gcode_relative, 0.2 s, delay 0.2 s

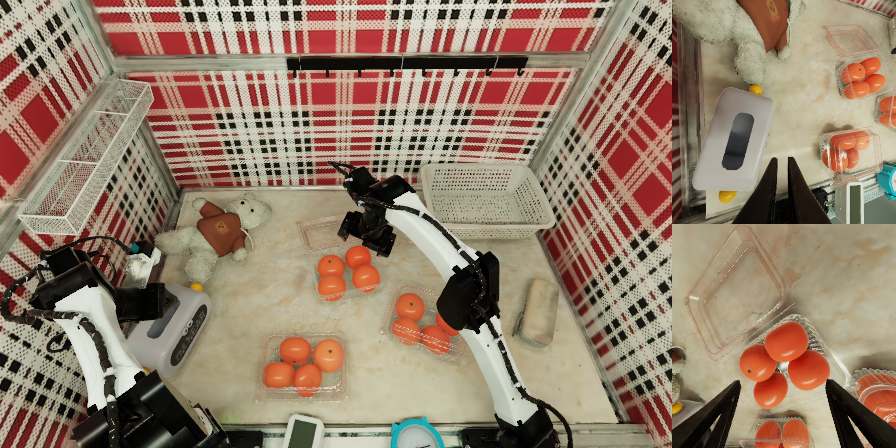R 436 -16 128, 18 13 -97, -37 -91 -20, 88. L 238 397 209, 47 -27 -84, -6 -96 28, 13. Camera -120 55 890, 64 0 -77, -1 -100 0

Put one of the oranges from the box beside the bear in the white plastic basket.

T1 G91 G1 X-0.3 Y-0.1 Z-0.4 A0.1 B-0.1 C0.0 S87.5
T2 G91 G1 X0.3 Y-0.1 Z-0.5 A-0.1 B0.2 C0.0 S11.7
